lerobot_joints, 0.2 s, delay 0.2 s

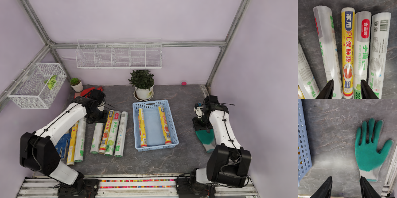R joints -13 82 66 -64 -4 -19, 277 -354 141, 20 3 -98, 10 -99 -1, 46. L joints -18 91 77 -61 -4 -15, 324 214 149, 24 -1 -97, -5 -100 0, 46. Camera -114 -61 879, 63 -1 -77, -1 -100 0
{"right_j1.pos": -12.8, "right_j2.pos": 81.6, "right_j3.pos": 66.1, "right_j4.pos": -63.6, "right_j5.pos": -3.8, "right_j6.pos": -18.9, "right_grip.pos": 50, "left_j1.pos": -17.7, "left_j2.pos": 91.3, "left_j3.pos": 76.5, "left_j4.pos": -61.2, "left_j5.pos": -3.8, "left_j6.pos": -14.7, "left_grip.pos": 49}

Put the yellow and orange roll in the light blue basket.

{"right_j1.pos": -12.8, "right_j2.pos": 81.6, "right_j3.pos": 66.1, "right_j4.pos": -63.6, "right_j5.pos": -3.8, "right_j6.pos": -18.9, "right_grip.pos": 49, "left_j1.pos": -17.7, "left_j2.pos": 94.0, "left_j3.pos": 63.2, "left_j4.pos": -45.3, "left_j5.pos": -4.1, "left_j6.pos": -14.6, "left_grip.pos": 49}
